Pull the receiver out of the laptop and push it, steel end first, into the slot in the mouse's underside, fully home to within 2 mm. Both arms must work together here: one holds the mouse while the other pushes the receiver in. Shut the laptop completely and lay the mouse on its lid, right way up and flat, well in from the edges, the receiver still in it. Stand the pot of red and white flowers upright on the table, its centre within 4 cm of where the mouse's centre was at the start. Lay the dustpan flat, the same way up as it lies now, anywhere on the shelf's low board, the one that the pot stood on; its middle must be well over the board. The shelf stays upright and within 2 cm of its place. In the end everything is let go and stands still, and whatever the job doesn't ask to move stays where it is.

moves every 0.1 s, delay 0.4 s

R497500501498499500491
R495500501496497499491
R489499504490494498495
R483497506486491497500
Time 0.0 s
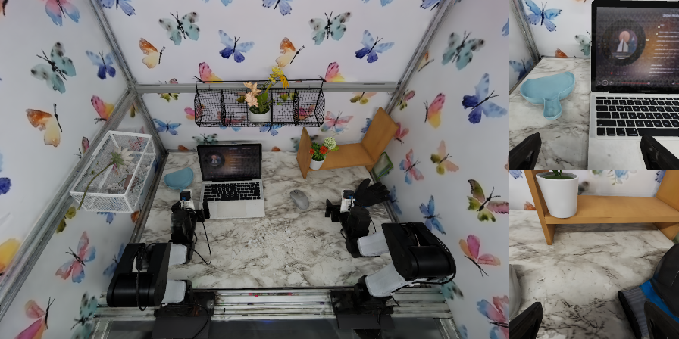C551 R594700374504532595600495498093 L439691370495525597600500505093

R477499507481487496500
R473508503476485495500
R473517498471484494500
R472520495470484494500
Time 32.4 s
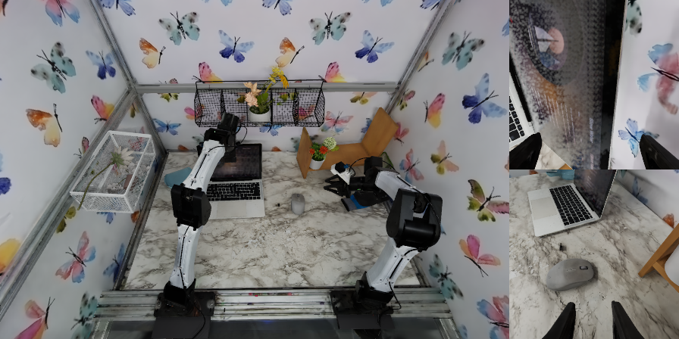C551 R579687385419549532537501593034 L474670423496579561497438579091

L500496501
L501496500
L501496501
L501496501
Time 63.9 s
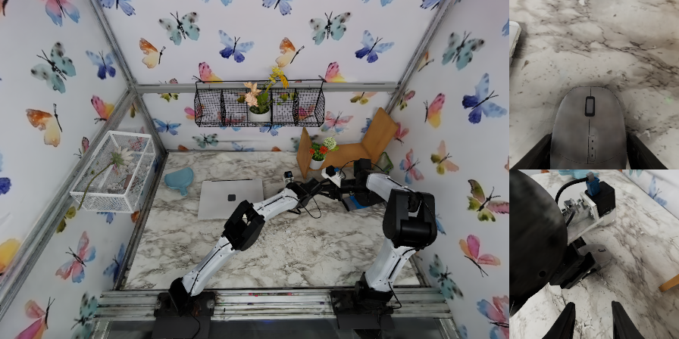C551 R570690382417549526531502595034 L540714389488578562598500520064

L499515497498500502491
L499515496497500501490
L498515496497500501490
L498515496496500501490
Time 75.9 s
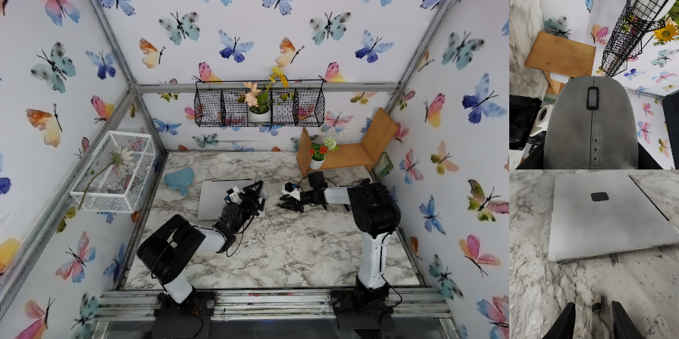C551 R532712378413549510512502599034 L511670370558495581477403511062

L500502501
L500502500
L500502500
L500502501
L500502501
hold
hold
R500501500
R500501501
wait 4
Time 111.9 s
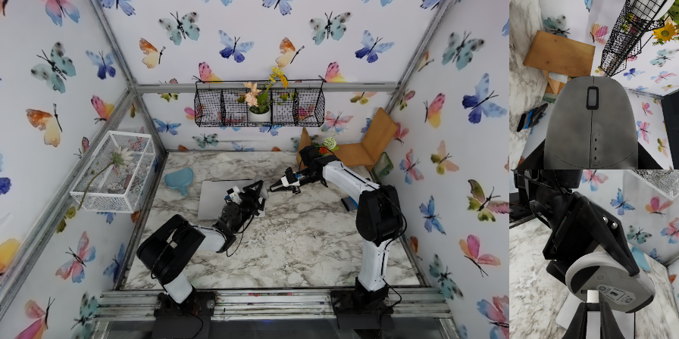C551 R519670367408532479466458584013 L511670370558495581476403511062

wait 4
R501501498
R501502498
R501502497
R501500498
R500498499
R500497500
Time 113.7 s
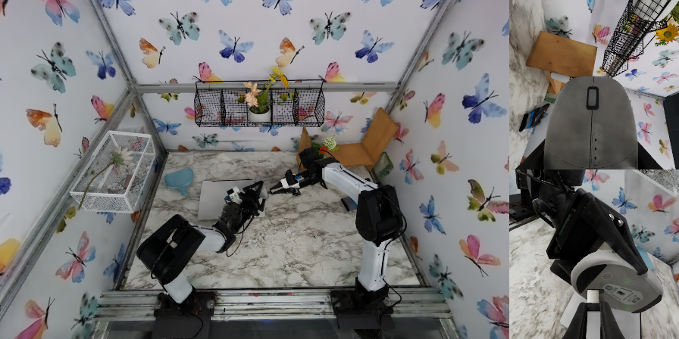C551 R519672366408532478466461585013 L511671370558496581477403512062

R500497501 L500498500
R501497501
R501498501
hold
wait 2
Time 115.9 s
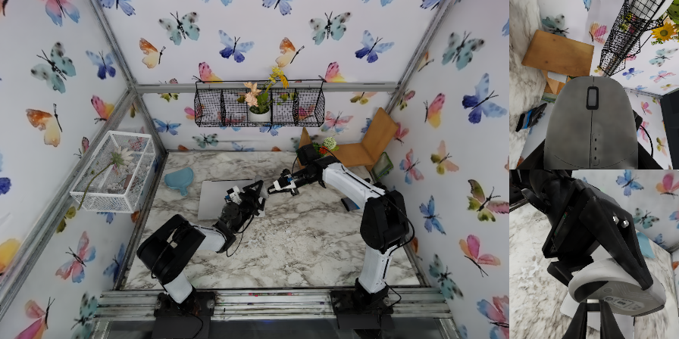C551 R517670365413548487465459584013 L511669370558494581476404511062

R499503501 L500502500
R499502501
hold
hold
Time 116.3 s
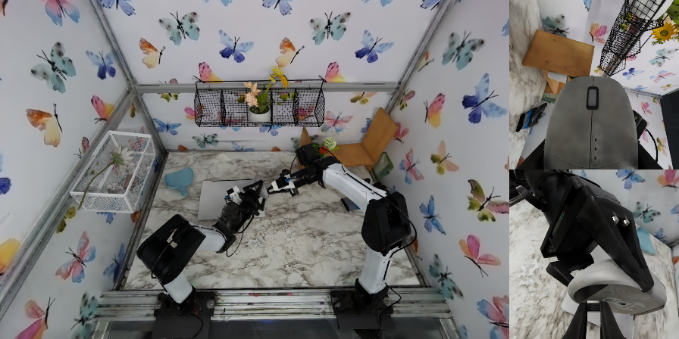C551 R516670365414551489465460585013 L511669370558495581476404511062

hold
hold
hold
R500500499500499500514
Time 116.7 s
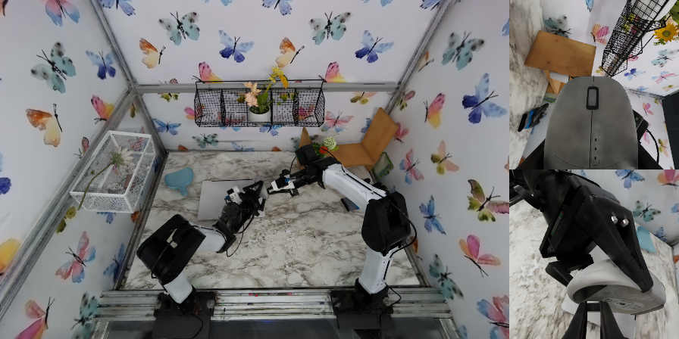C551 R516671365414551490466460585013 L511670370558496581477403512062

R500500499500499500514
R500500499500499500511
hold
hold
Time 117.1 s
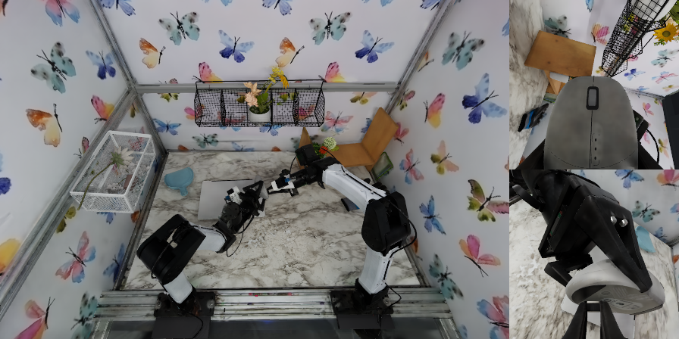C551 R516671365414551490466460585014 L511670370558496581477403512062

hold
R501499500499498502500
R504499501498498503500
R507500502496496508500
R509500503495494512500
R509501504494493515500
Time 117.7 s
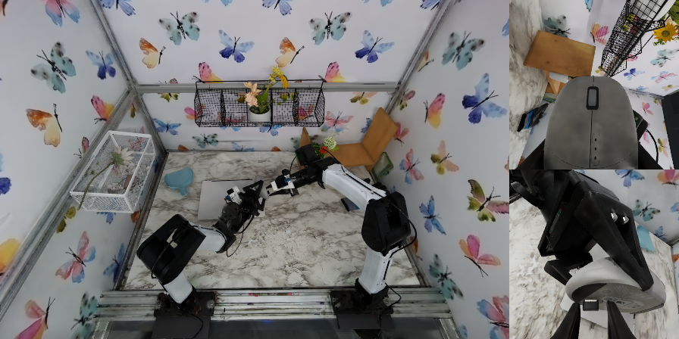C551 R516671365415551490466459585025 L511670370558495581476403511062

R506500502493492516500
R501496499495493514500
R500493498496494512500
R500491498497496509500
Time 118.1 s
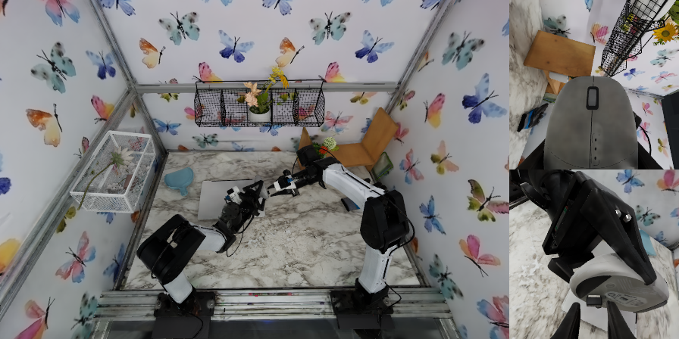C551 R518672366412546486465460585025 L511670370558495581476403511062

R501492499498498506500
R502495500497499504491
R502496501497500503491
R502497501497500503486
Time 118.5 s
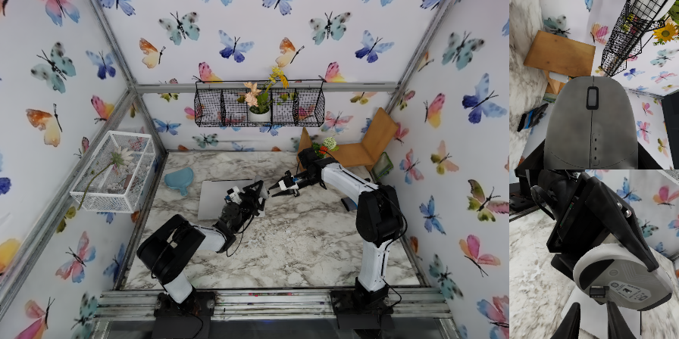C551 R518673366409536479464459584025 L511670370558495581476403511062

R502498501498500502488
R501499501499500501491
hold
hold
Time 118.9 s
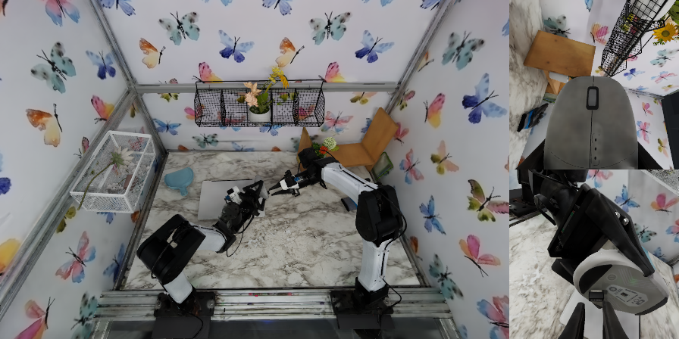C551 R519672366408533478465459584011 L511670370558495581476403511062

hold
hold
R498502499
R496503498500499498500
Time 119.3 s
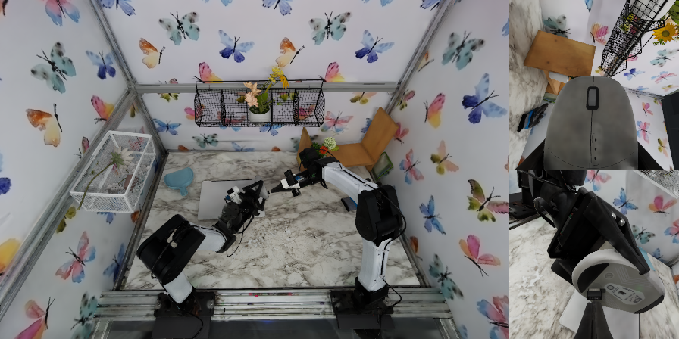C551 R519672366408532478465459585000 L511670370558495581476403511062

R494504497
R493505497500499497500
R492505496501499497500
R490505496501499496500
R490505497501499496500
R491505498501500496500
R493505499500500497500
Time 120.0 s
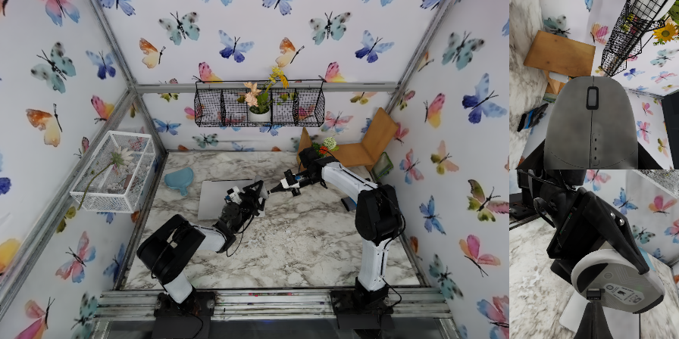C551 R518672366408532477465460585000 L511670370558495581476403511062

R494505498
R494504498
R493504498500500498500
R493503497
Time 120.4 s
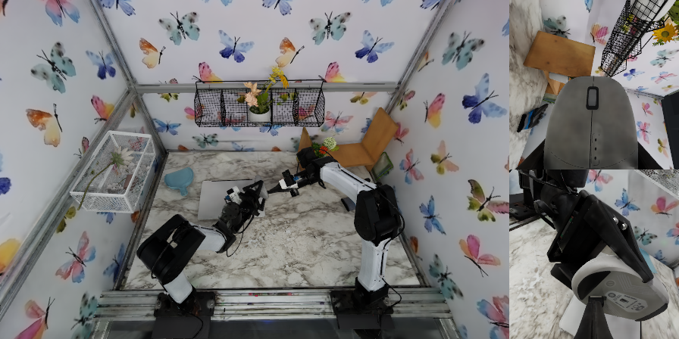C551 R517672365408532476464460584000 L511670370558495581476403511062

R493502497500499499500
R494502497
R494501497
R493501498500500500500
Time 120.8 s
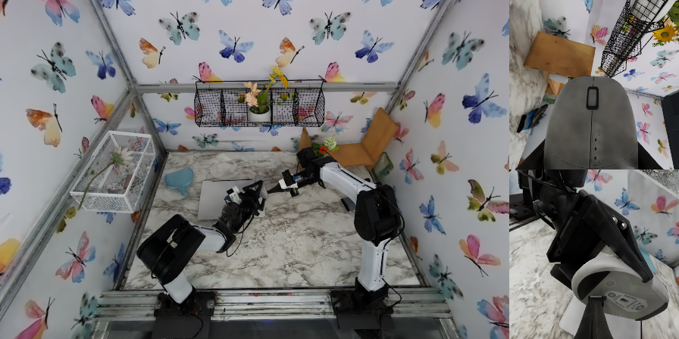C551 R517672365408533476464460584000 L511670370558495582476403511062

R493501499
R493501500
R494501499
R494501500
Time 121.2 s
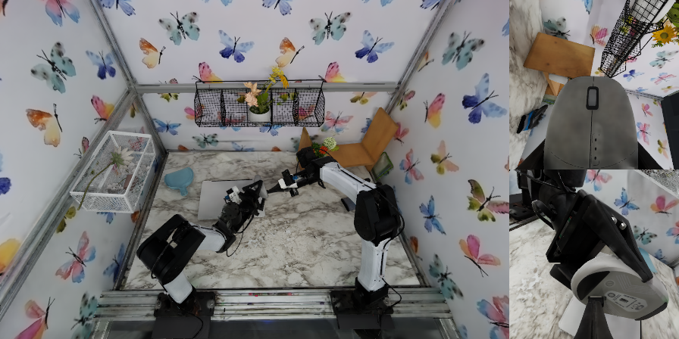C551 R517671365408532477464460585000 L510670370557495582476403511062

R494501501501500500500
R493502501
R492503500502500499500
R492504499502500498500
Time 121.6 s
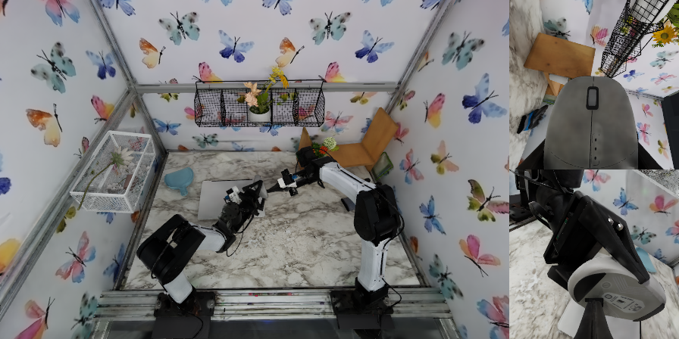C551 R516671366408532477465461585000 L510670370557495582476403511062

R491506499502500497500
R491507499503500496500
R491508499503500496500
R492508499503500496500 L502499499
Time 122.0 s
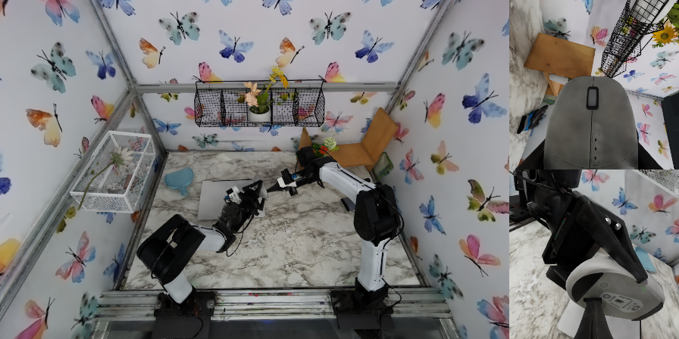C551 R516671366408532477465461586000 L510670371557495582476403511062

R492508499503500496500 L502498499
R492507499503500496500 L502497499
R492507499503500497500 L502497499
R492506499503500497500 L502497499
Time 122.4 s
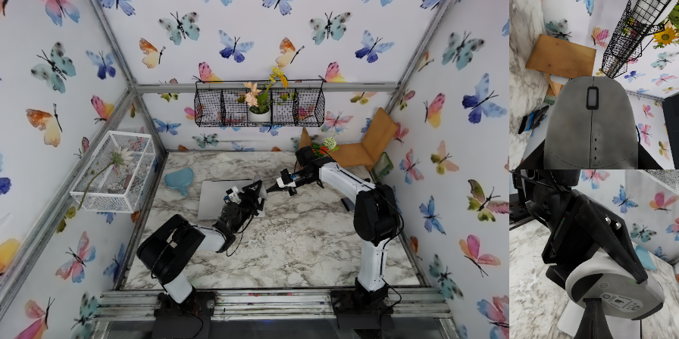C551 R516672366408533478465462586000 L510671371557496582477403512062

R492506499503500497500 L502497499
R493506498503500497500 L502497498
R494505498 L503496498
R496503497 L505495497502503499490
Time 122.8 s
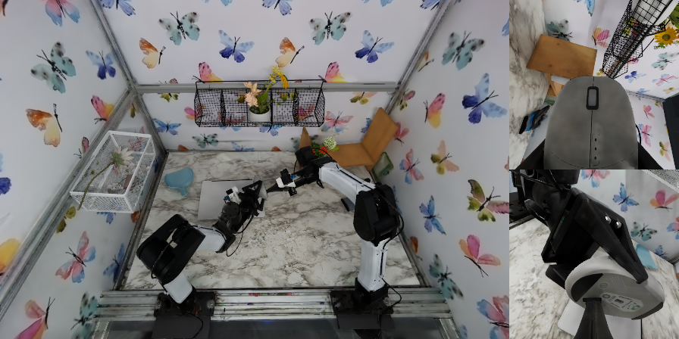C551 R516672367409534478465462586000 L510671371557497582477403512062

R497502497 L506493497502503499490
R497502496 L506493497502503499490
R497502496 L506493497503503499490
R497502496 L506493497503503499490
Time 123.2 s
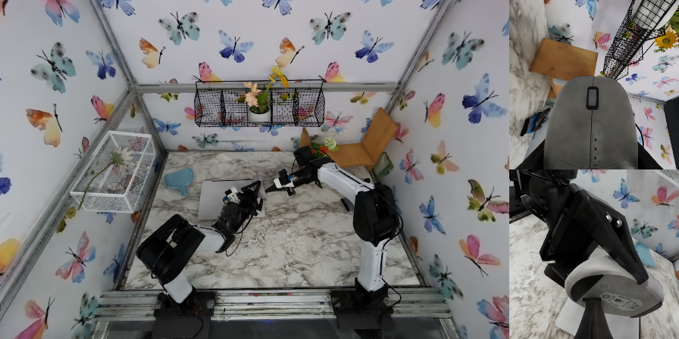C551 R514673367409537480465461585000 L509672371556498583477403512062

R497502496 L506493497502503499490
R497502496 L506493497502503498490
R497502496 L506493497502503498490
R497502496 L506493497502503498490
R497502496 L506493497502503498490
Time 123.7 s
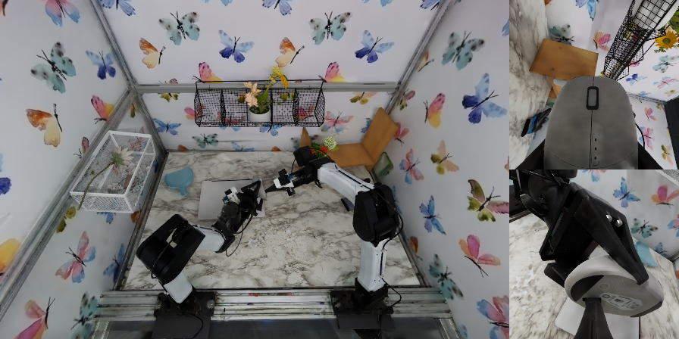C551 R514673367409537480465461585000 L509672371556498583478403512062

R497502496 L506493497502503498490
R497501496500498501500 L506493497502503498490
R498500495 L506493497502503498490
R498499495 L506493497502503498490
R498498494500498502500 L506493497502503498490
R498497494499497503500 L506493497502503498490
R498496493499497504500 L506493497502503498490
R497497493499497503500 L506493497502503498490
R496497492499497503500 L506493497502503498490
R496497492499497503500 L505493497502503498490
R495497492499497503500 L505493497502503498490
R495497492499497503500 L506493497502503498490
R495497492499497503500 L506493497502503498490
R495497492499497503500 L505493497502503498490
R495497492499497503500 L505493497502503498490
R495497492499497503500 L506493497502503498490
R495497492499497503500 L506493497502503498490
R495497492499497503500 L505493497502503498490
R495497492499497503500 L506493497502503498490
R495497492499497503500 L506493497502503498490
R495497492499497503500 L506493497502503498490
R495497492499497503500 L506493497502503498490
R495497492499497503500 L505493497502503498490
R495497492499497503500 L505493497502503498490
R495497492499497503500 L506493497502503498490
R495497492499497503500 L506493497502503498490
R496497493499497503500 L505493497502503498490
R498497493499497503500 L506493497502503498490
R501496494499497504500 L506493497502503498490
R504496496499497504500 L505493497502503498490
R507495497499498505500 L506493497502503498490
R509495499499498505500 L505494497502503499490
R509496500500499504500 L504495498
R511497501500499504500 L502496499
R512497503500500503500 L501497501
R512498504 L500498502
R511498504 L498499503
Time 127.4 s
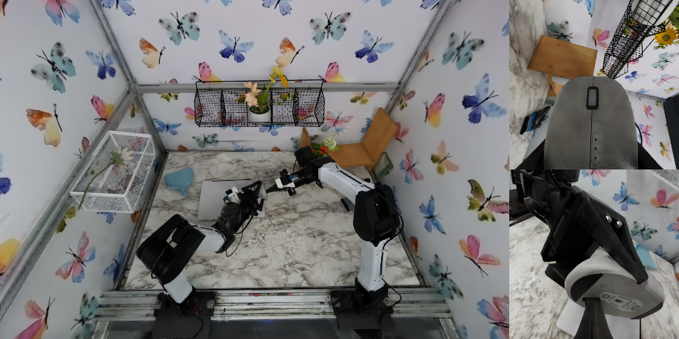C551 R515672367409535478465461585000 L510671370557497582477403512062

R510497502 L491504507498495501490
R509498501 L488507508498493501490
R508498501 L488507508497493501490
R508498501 L488507508498493501490
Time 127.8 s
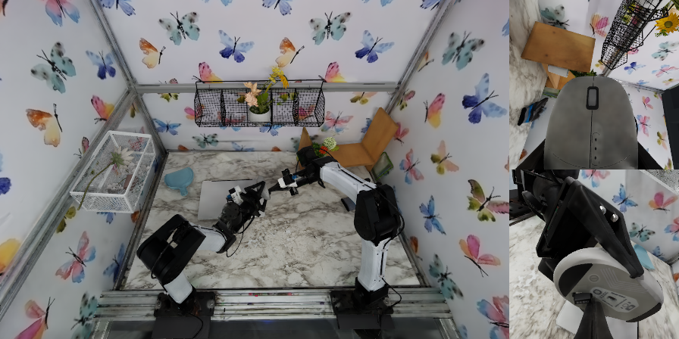C551 R517672367408534479465459585000 L513669368562493578477403511062

R508498501497500502500 L489507508498494501490
R509497501497500502500 L491507506498495501490
R508496501 L493508505497496502490
R506494501 L494508504497496502490
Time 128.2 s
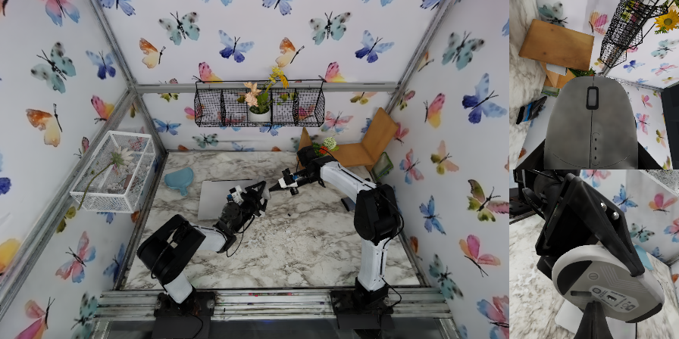C551 R517672367408534478465458584000 L513668368563493578476403510062

R504494501 L496508503498498502490
R502496501 L497508501498499502490
R500497500 L499507500
L500508499
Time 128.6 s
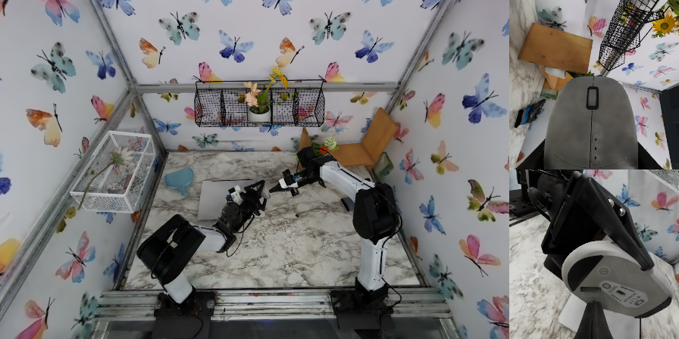C551 R518673367409534477464460584000 L512668369560493579476404510062

L501507499
L500505499
L500504499
L500504499
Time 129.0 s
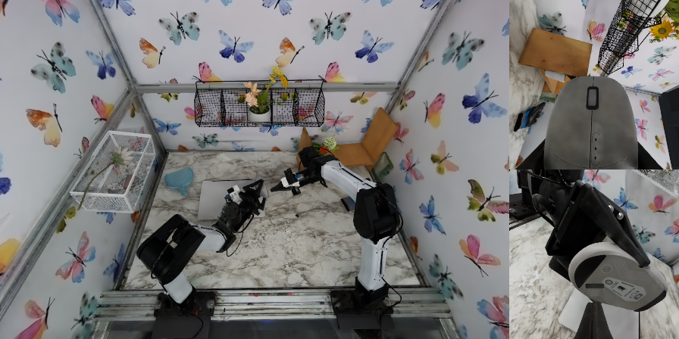C551 R519672367408532477465460585000 L511668370559493580476403510062

L500503499
L500502499
hold
hold
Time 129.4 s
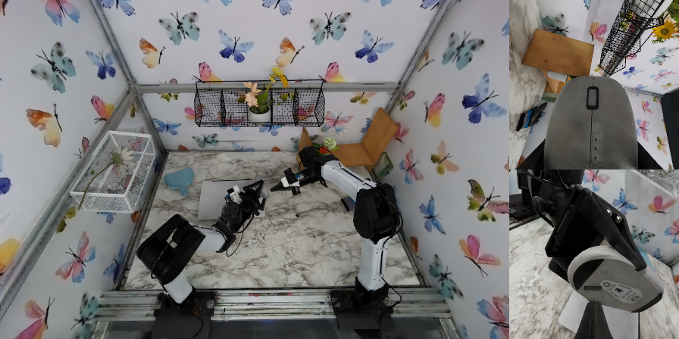C551 R519671367408531477465460585000 L511669370559494581476403511062

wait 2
R503500502500503500532 L497500502500499500490
R506501503500506500532 L493500504500498500490
R514502505498512501520 L484500510500495500490
R520499507497518502500 L476500514500493500490
R524494512498523503500 L471499517500491500490
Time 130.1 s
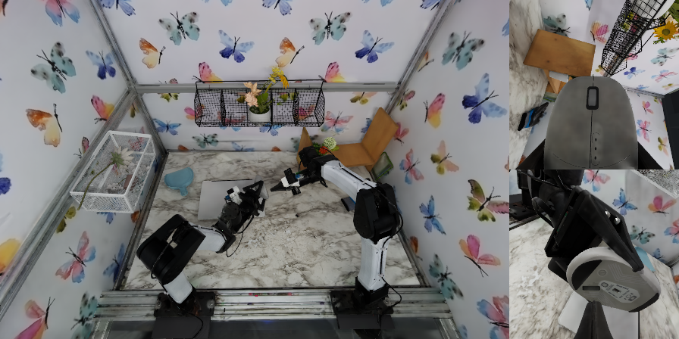C551 R519671367408531477465460585006 L511670370559495581477403511062

R524492518500526503500 L469498517500491500490
R523492521500527503500 L469497517501491499490
R523494523499528503500 L469496518501491499490
R525494524499529504500 L470495517501491499490
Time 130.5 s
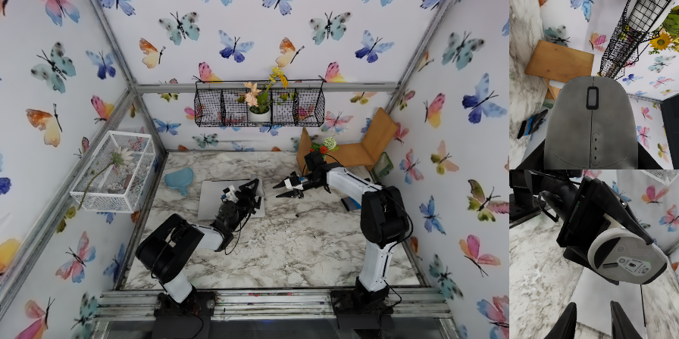C551 R524675367406530486475465590032 L506671373554496584477403510062

R527493524499530504500 L471495517501492499490
R527492524499530504500 L478495513501494499490
R528490523500530504500 L485495510501496499490
R524491521500530504500 L494495506
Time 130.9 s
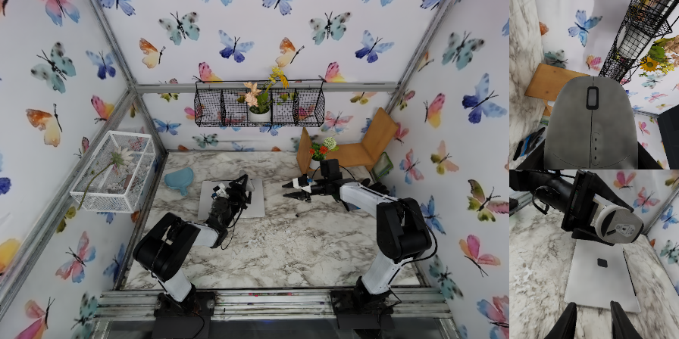C551 R532676370404528507498469595032 L495671379545496589476403508062

R522493518500530504500 L499495504
R515496514499531504500 L502495503
R511497511499532504500 L502495502
R507498508500532504500 L502495503
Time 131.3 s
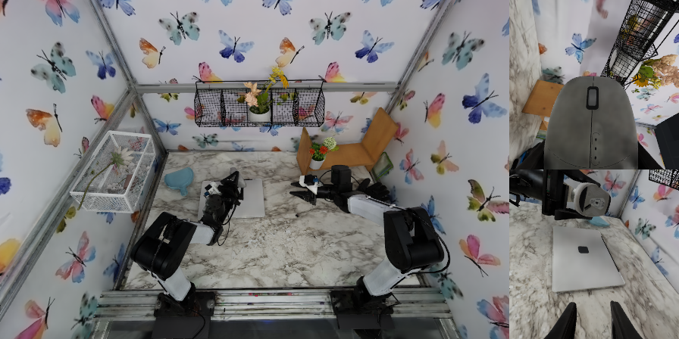C551 R540677374409527531524475594032 L487671383538496592475403506062

R504497507501532505500 L502495502
R506496507501533505500 L502496502
R509495508501534505500 L501498501
R511494508501535506500
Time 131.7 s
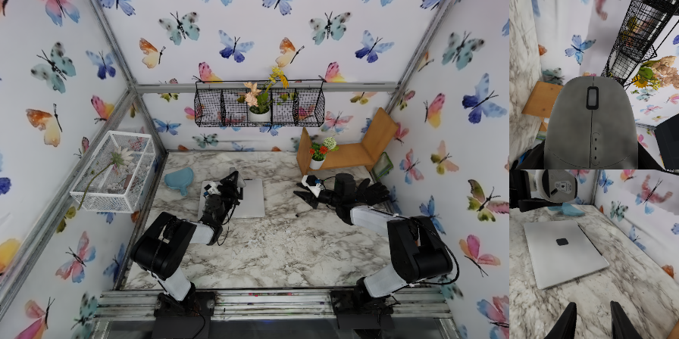C551 R544681375421529554550481584032 L486671383537496593475403506062

R512494508502535506500
R513495506501535506500
R515495505501536507500
R516495505502536507500
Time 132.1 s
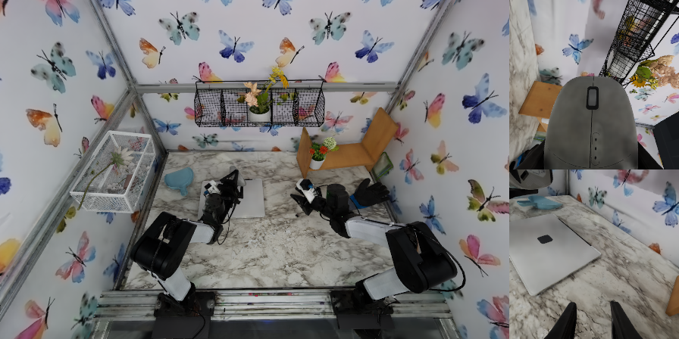C551 R543685374434532568567484572032 L487670384537495593475403505062

R517497503501537507500
R518500502501537507500
R518503502500537506500
R518503503500536506500
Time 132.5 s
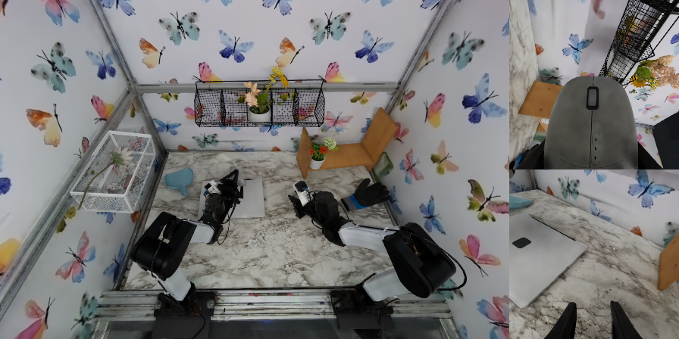C551 R542687373454535582584487553032 L487670384538495593474403505062

R517500502500536506500
R518503499500536506500
R519507495500537506500
R521513492499536505500
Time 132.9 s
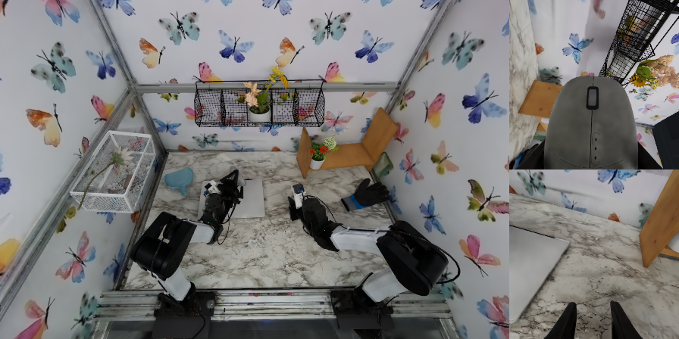C551 R543690372477537590595490529032 L487670384538495592474404505062

R522516489499536504500
R523517487500535504500
R522517485500535503500
R523518484500534502500
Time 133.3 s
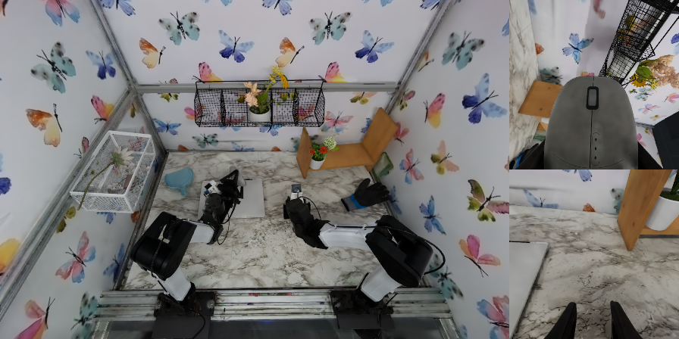C551 R543693373501541591600495501032 L487670384538495592474404505062

R523518483500534501500
R523518481501533500500
R523516480501530499500
R522509482503522497500
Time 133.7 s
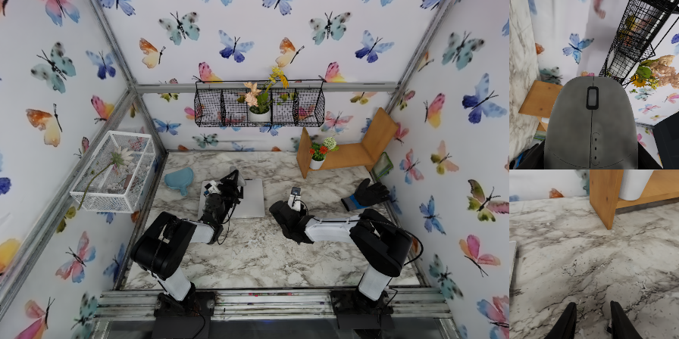C551 R545700371525547585596498473032 L487670384538495592474404506062

R520505485504515495500
R516502489505510495500
R510502494505507495500
R507502496506505495500
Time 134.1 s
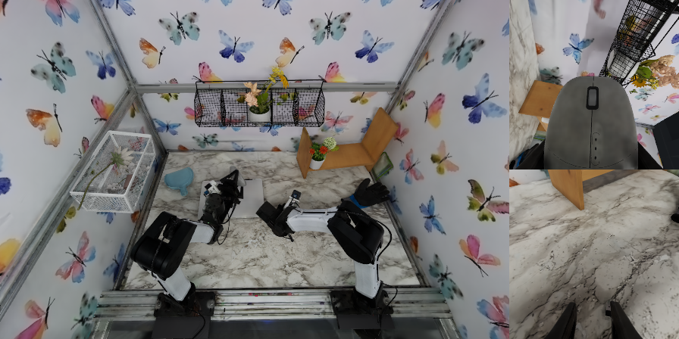C551 R547708368545554571584500446032 L487670384538495592474403506062

R506501497505503495500
R505501497505502495500
R504501498505501495500
R503500499505500494500
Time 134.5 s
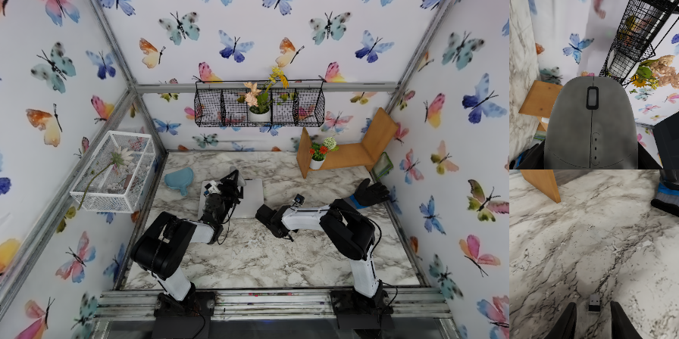C551 R550711365553555565578499437032 L487670384538495592474403506062

R503498499505500494500
R502496500505499495500
R502494500506499495500
R502493500506499495500
